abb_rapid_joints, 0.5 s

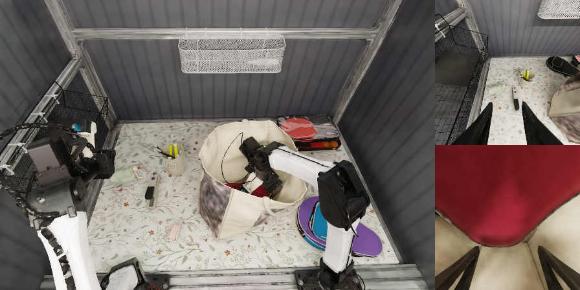R joints 32 110 82 -54 17 -96, 351 -141 63, 25 -18 -95, 78 62 9, 94. L joints 23 55 80 -57 20 13, 264 357 359, 86 0 -52, 0 -100 0, 45. Camera -137 53 865, 64 -2 -77, -2 -100 0
T_ROB_R: MoveAbsJ [31.8,110.1,81.5,-54.0,17.2,-96.4], vmax, fine, tool0;
T_ROB_R: g_MoveTo 93.7;
T_ROB_L: MoveAbsJ [22.8,55.2,79.8,-57.4,19.7,12.5], vmax, fine, tool0;
T_ROB_L: g_MoveTo 44.6;

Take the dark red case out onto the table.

T_ROB_R: MoveAbsJ [30.4,110.3,80.2,-55.2,17.9,-93.3], vmax, fine, tool0;
T_ROB_R: g_MoveTo 94.2;
T_ROB_L: g_MoveTo 45.4;
